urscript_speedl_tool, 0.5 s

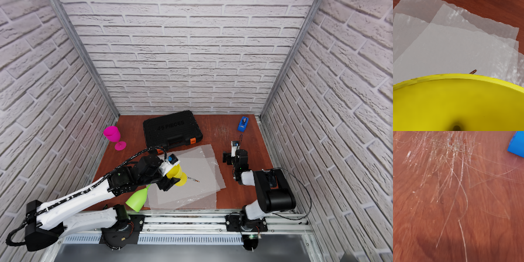R 232 825 500, -4 48 88, 100 -6 7, 94. L -101 678 294, 60 69 41, 57 0 -82, 75. Camera 891, 1 78 63, 100 -1 0

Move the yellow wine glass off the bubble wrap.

speedl(in_tool([0.000, 0.000, 0.000, 0.00, 0.00, 0.00]), a=5) # right
rq_move(0) # right
speedl(in_tool([0.049, -0.244, -0.081, 0.54, 0.03, -0.56]), a=5) # left
rq_move(59) # left
